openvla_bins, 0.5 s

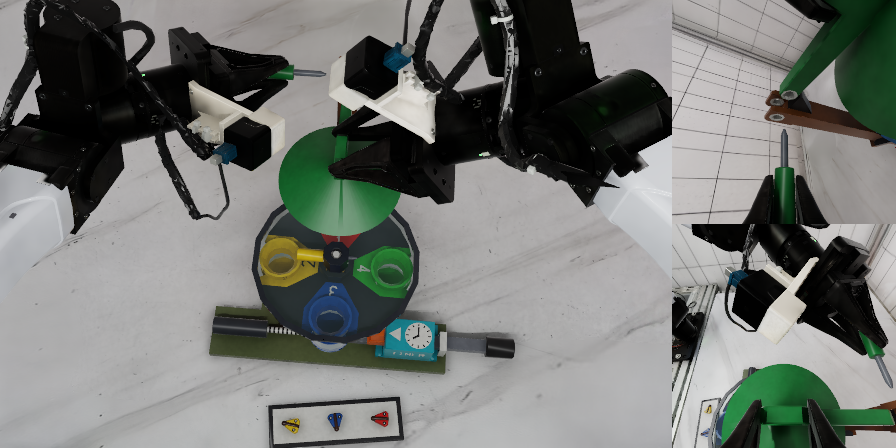R 10 -64 644, -86 13 49, 10 -91 41, 32. L -61 -143 705, 85 -30 43, -5 77 63, 13. Camera 853, 1 -41 -91

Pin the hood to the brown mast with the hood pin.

128 128 128 128 128 128 0 129 128 128 129 127 128 0
